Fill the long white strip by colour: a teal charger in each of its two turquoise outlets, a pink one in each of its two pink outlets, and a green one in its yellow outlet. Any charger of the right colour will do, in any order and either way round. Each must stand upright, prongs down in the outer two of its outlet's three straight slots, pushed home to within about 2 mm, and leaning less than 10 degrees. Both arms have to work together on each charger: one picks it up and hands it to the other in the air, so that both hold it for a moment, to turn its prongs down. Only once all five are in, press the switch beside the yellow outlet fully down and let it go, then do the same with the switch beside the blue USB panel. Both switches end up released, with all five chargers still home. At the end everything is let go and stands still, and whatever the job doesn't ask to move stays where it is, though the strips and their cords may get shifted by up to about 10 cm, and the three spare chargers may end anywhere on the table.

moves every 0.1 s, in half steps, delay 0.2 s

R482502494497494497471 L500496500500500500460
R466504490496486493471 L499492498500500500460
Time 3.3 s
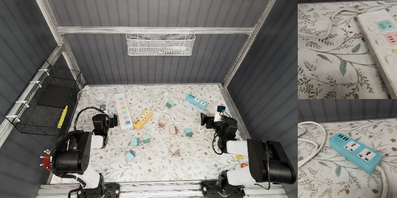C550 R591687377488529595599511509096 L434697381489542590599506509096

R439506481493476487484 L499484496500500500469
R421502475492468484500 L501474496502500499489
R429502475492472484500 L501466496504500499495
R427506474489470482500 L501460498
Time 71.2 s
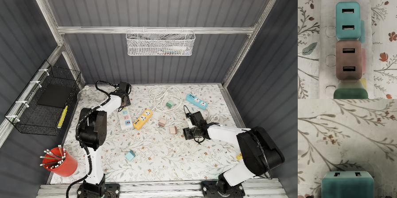C550 R563715358490591540597499525066 L455697404484583553595499531026

R500500500500500500460 L499508498498500501490
R500500500500500500460 L499518496494500502490
R500500500500500500460 L499526496494500502490
R500500500500500500462 L499532496492500502490
R501498502500500500462 L502546483486502502490
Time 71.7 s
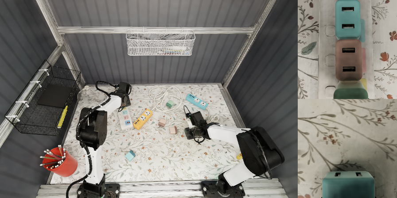C550 R563715358490591540597499525040 L455699404484584552595499531026

R500500500500500500462 L503558472481502499490
L504552470481502499490
L506564461477502498490
L504574453473502499490
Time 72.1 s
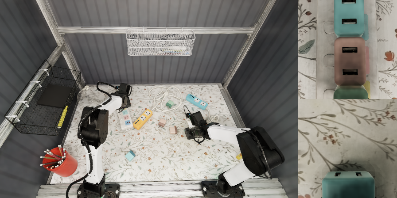C550 R563715358490591540597499525040 L455702404483584551595500531026

L503582450469502500490
L504588445467504499490
L505592441465504499490
L504598439465504499490
L505602434462504498490
L505606433460504498490
L506610428458504499490
L506604428460504498490
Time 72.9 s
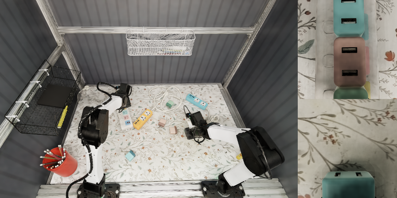C550 R563715358490591540597499525040 L455703404483585550595501531026

L506604428460504498490
L506604428460504498490
L506604428460504498490
L506604428460504498490
L506604428460504498490
L506604428460504498490
L506604428460504498490
L506604428460504498490
L505574447471502499490
L504544468481502499490
L502522483490500501490
L502498499500500500490
hold
L503500497
hold
hold
hold
L503500497
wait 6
R500482500 L501500498498500499521
R500466500 L501502498498500499521
R494438502501496502490 L501500498498500501519
R489412505503494503490
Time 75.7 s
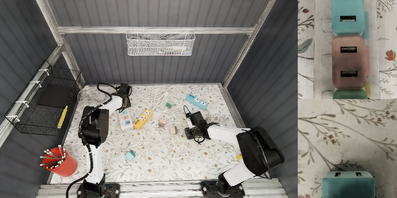C550 R563715358490591540597499525040 L455703404484585550595500531036

R468408511509484510490 L497490490
R453420510510474514490 L500476485
R441446503508466516490 L505454472500498500500
R426456503511458518490 L508430461
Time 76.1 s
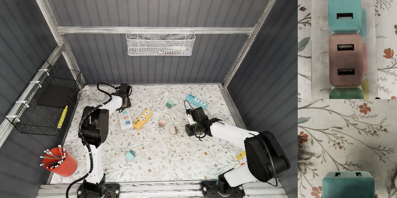C550 R561705360487590541596501528040 L456704404485586549595500530046

R417452507514454521490 L524416450505502488500
R411446517519452524490 L537418443507506480500
R407444525521452525490 L548444431502510468500
R405446525521452525490 L557468427497512459500
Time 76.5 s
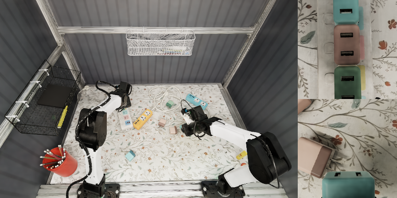C550 R553702359473589538589507545040 L457695400487586550595497530046

R404452521519452526490 L567480424496516453500
R404450519519452526490 L572478427499516449500
R404448519520450528490 L578468434502518446500
R404446519520450528490 L579458440506518445500
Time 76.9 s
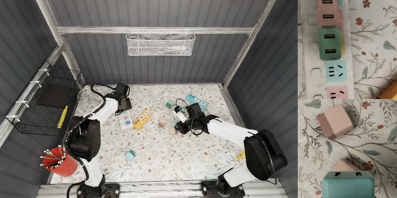C550 R541698361457583536576512564040 L464690389505587549595480525046

R403444517520450530490 L582456443507518442500
R405444515520450530490 L582456441507518442500
R404444511520448530490 L582458441506518443500
R404444511520448530490 L582456441506518443500
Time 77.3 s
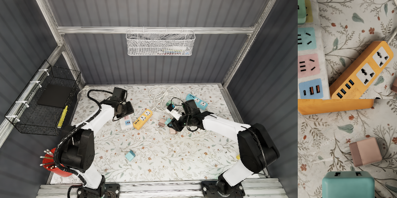C550 R529694364441575529559516579040 L473686379530583547588457519046

R409446508520450528490 L576456445506518445500
R421448505517456526490 L570456451508516450500
R432452501516462523490 L560458459509514456500
R450460499513472517490 L543464474508510469500
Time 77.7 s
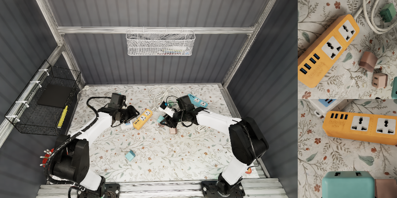C550 R517690366428567519538515591040 L483682370553572544576436514046

R456464497510476516490 L536468480507510473500
R460466498508478516490 L532472481508508475500
R461468500508480514490 L531476475506508478500
R465468499508480514490 L529478476507508480500
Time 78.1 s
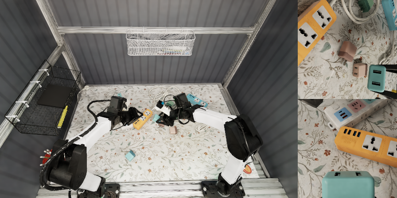C550 R511687366423562513526513596040 L488679366564564543566426510046

R466470497507482513490 L526474481508508481500
R466470497506482513490 L524476481508506481500
R468472496505484511490 L523478479508506483500
R470472496505484511490 L522478480508506483500
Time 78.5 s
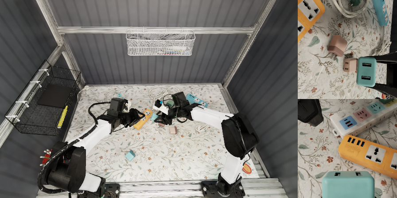C550 R508686367420559509520512597040 L491678364570558541561421509046

R476476494503488510490 L517480485507506488500
R481478492502490508490 L514482490508506490500
R485482491502492506490 L510484491506504492500
R486480493502492506490 L508488492507504494500
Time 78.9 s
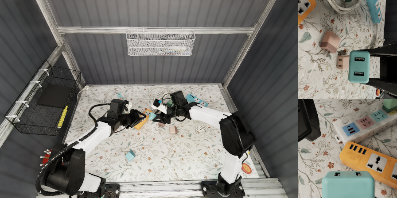C550 R506685368418557507516511598040 L493677362573555541557418508046

R486480493502492506490 L508490492507504494500
R486482493500492506490 L508490492507504496500
R488484493500494506490 L506490492505504497500
R492492494 L505490497
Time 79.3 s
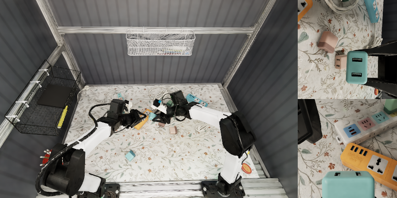C550 R505684368417556506514510598040 L493676362574553541556417507046

R497498497 L502494499
hold
hold
hold
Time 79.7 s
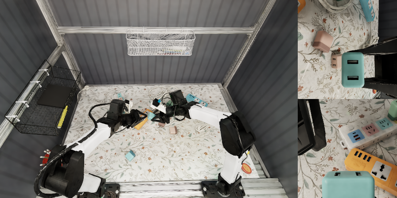C550 R504682367416554504511511599040 L494674361575551541555416504046

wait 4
L515512509
L529518517
L530520521
L526522528
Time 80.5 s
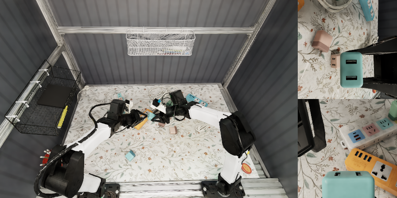C550 R504682367416554504511511599040 L495674361576551540554416503046

L521512534502494499500
L520504536504494499500
L520500536506494498500
L517496535506494500500
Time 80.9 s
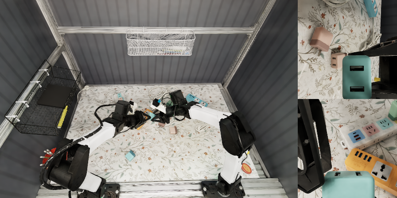C550 R504682367416554504511511599040 L500679362576552538555417504046

L517496533506494500500
L517498533504494501500
L515500533504494499500
L510498530504494499500
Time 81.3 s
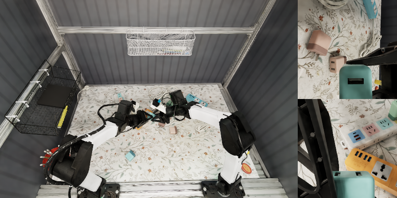C550 R504682367416554504511511599040 L502680363576552539555416504046

L507496525504494499500
L504492524504494501500
L504494522
L503494520
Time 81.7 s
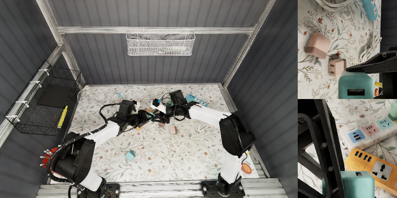C550 R504682367416554504511511599040 L504681365576551539555416504046

L503494520
L502496516
L501500510
L499502504
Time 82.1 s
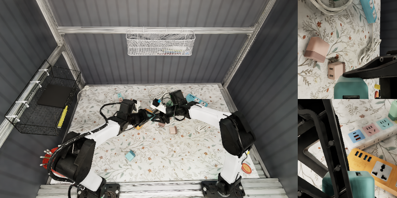C550 R504682367416554504511511599040 L504680366575551541555416503046

hold
hold
L501498502499502498460
L500498500499502498460
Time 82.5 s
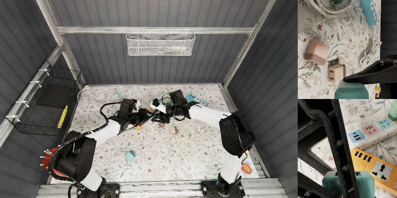C550 R504682367416554504511511599040 L504680367575551542555417504046

L500498500499502498475
L499498498499502498476
L500498500500502500476
hold
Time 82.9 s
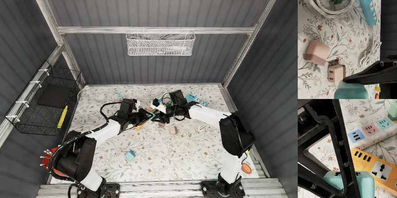C550 R504682367416554504512511599040 L504680368575551542555417504025

hold
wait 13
R499502498499500498528
R499502498499500498528
R499502498500500500525
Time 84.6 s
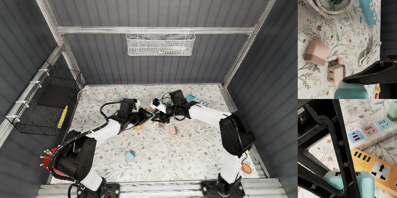C550 R504682367416554504512511599041 L504680368575551542555417504026

L497502503
L495504505
L495504505501494502490
L493504506501494502490
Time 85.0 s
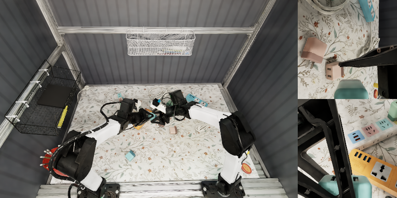C550 R504682367416554504512511599066 L505680367577551539554416502026

R506500500 L495504505
R508498500 L497502503
R518492497
R526484497
R540476494
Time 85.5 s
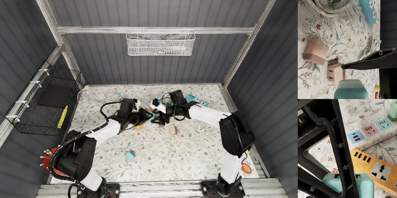C550 R504682367416554504511511599066 L504680367575551541555417503026

R552466492
R557460487502498499500 L487492491
R555462481499494498500 L475484484
R555478475499492496500 L459482484500498508490
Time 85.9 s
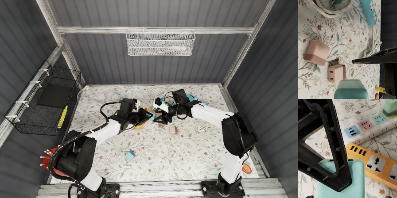C550 R509681368417555506514510599066 L504680368575552541555417504026

R557490474498490492500 L444484486499496519490
R560498476499490490500 L441502497498492532490
R559502474501488489500 L443514511497488544490
R560510476503486487500 L444520521499486550490
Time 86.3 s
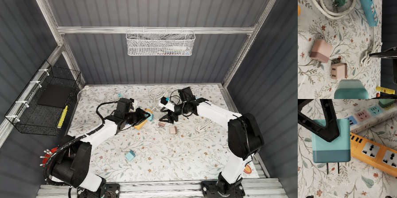C550 R517680368419559506513509599066 L499678366572554543558419505026

R560516476504486482500 L440524524498484554490
R560524478505486480500 L438536523494484557490
R561530480505488478500 L438546523491484560490
R563534481504488476500 L435550521492484562490
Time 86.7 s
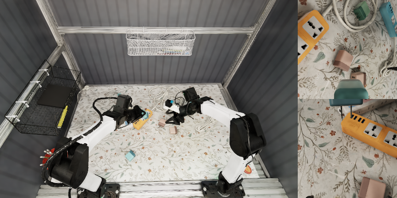C550 R525684366424565502509507599066 L492678370556566549573432509026

R565540481502488475500 L437546519492484562490
R567546478500488475500 L438540516494484562490
R568550476499490473500 L437536519494484562490
R568556474497490474500 L435534519494482562490
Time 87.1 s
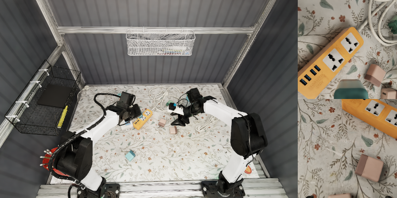C550 R534688366431572502505501600066 L484683375532579552587453517026

R569562471495490472500 L433534520494482562490
R551548472492492479500 L427536521493484560490
R533536475490494486500 L425534522494486555490
R518524475490496492500 L438526514493490543490
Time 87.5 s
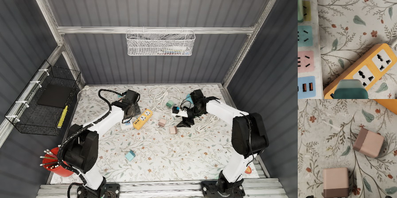C550 R542694366439579503501497600066 L477687380507585553594477526026

R514518476488498495500 L443522511494492531490
R512518476489498497500 L447516512495496520490
R512516474489498497500 L448516514496496516490
R511514479489500497500 L452518513495498514490
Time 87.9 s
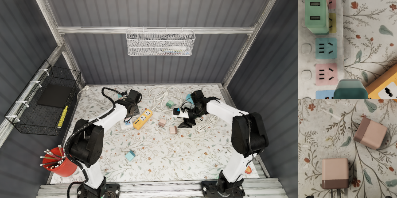C550 R544695366442581503499496600066 L471691383491585552595492530026

R507510486491500498500 L462520512495500514490
R502504493 L469520508495500512490
L469520508495500512490
L469520508494500510490
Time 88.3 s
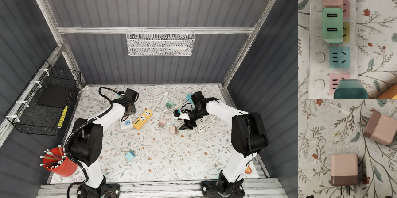C550 R545697363443582499498500600066 L466692385487585552595495531026

L469520508494500510490
L472518505494500510490
L480516503496500507490
L484514500496500507490
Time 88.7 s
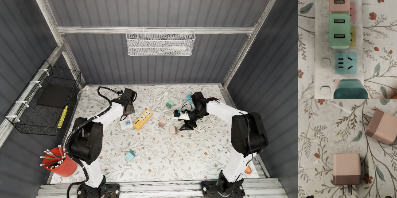C550 R545698362443582498498501600066 L463693386486584552595497531025

L485514500496500507490
L485516498494500508490
L484516496494498508490
L484516496494498508490
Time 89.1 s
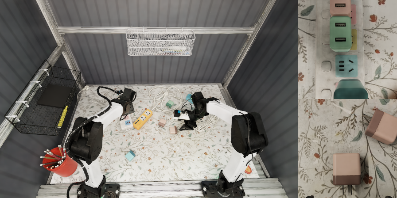C550 R545698362443582498498501600066 L463693387486584552595497531025

L484514496493498506490
L488508495495500505490
L493504496
L497500497
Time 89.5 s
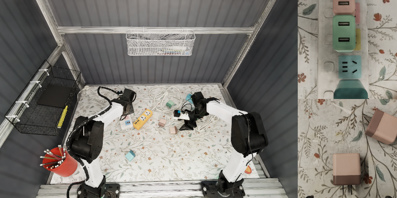C550 R545698362443582498498501600066 L461695387484585551595499531025

hold
hold
hold
hold
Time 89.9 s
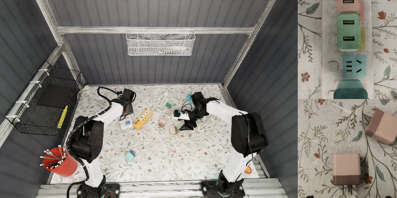C550 R545698362443582498498501600066 L461695386483585550595501531025

hold
L502498501
hold
hold
hold
L502498501
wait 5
R490518501 L503490518507500496490
R481536499 L503482534511500495490
R475556498500498500500 L501486541512500497490
R473568491 L496496538510500497490
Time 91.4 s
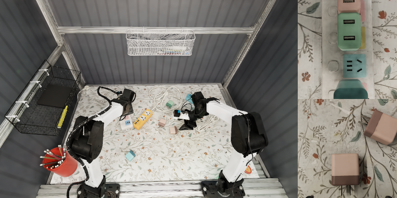C550 R545698363443582499498500600066 L461695387483585550595501531026

R475566492 L493508527
R482552494 L492512517
R487544497 L493510514
R491540496 L493510514
